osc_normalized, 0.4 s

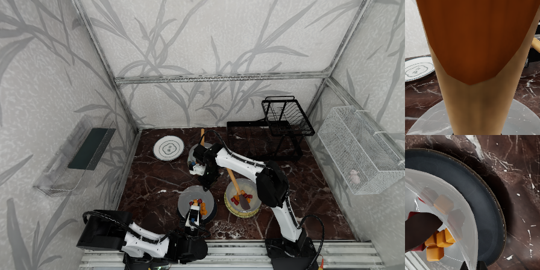R 243 43 91, -25 24 -94, 72 -60 -34, 6. L 145 89 141, 98 -18 -4, -18 -98 -11, 17. Camera -132 36 904, 67 1 -75, -3 -100 -4

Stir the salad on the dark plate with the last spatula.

[0.000, 0.000, 0.000, 0.000, 0.000, 0.000, 0.96, -0.002, -0.009, -0.001, -0.012, 0.012, -0.003, 1.00]
